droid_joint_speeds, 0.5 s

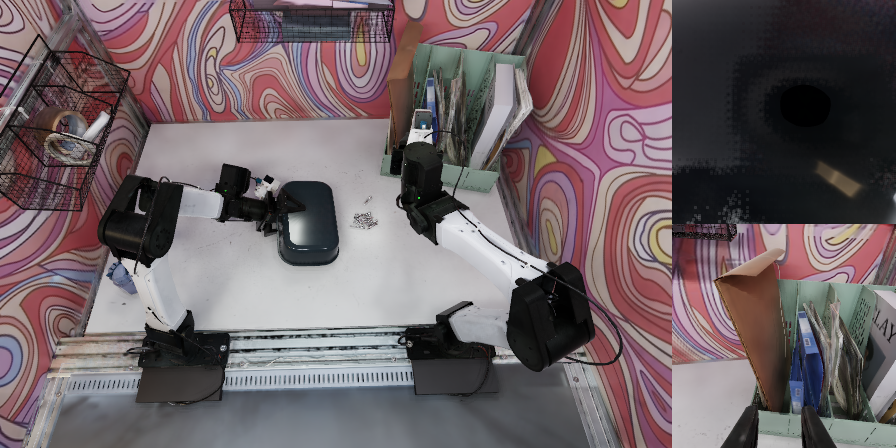R joints 25 69 43 14 33 3, 384 -230 282, 97 -16 -16, -16 -99 4, 28. L joints -17 110 52 2 57 -40, 328 62 57, 6 -88 -46, 7 -46 89, 91. Camera -187 -44 882, 51 -1 -86, -3 -100 -1

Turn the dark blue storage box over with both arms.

[-0.02, -0.06, -0.05, -0.01, -0.03, 0.01, 0.69, 0.00, 0.00, 0.00, 0.00, 0.00, 0.00, 0.00]
